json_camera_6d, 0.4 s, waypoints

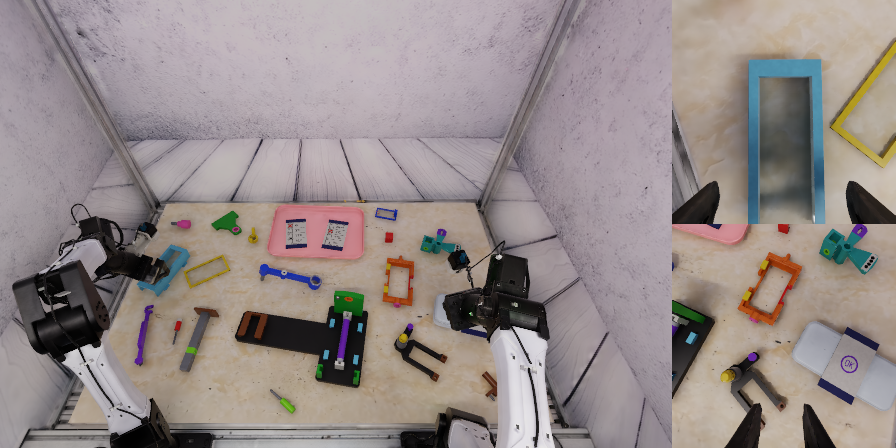R 259 177 774, -14 13 98, 97 -20 17, 26. L -522 124 1003, 18 24 95, 94 25 -24, 85. Camera 892, 0 -66 -75
{"right": {"position": [0.259, 0.177, 0.774], "rotation": [-0.216, -0.971, 0.102, 0.966, -0.197, 0.165], "gripper": 0.026}, "left": {"position": [-0.522, 0.124, 1.003], "rotation": [0.296, -0.938, 0.179, 0.938, 0.249, -0.242], "gripper": 0.085}}

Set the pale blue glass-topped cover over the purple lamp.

{"right": {"position": [0.259, 0.177, 0.774], "rotation": [-0.216, -0.971, 0.105, 0.967, -0.197, 0.160], "gripper": 0.026}, "left": {"position": [-0.518, 0.120, 1.004], "rotation": [0.303, -0.938, 0.168, 0.937, 0.261, -0.232], "gripper": 0.084}}
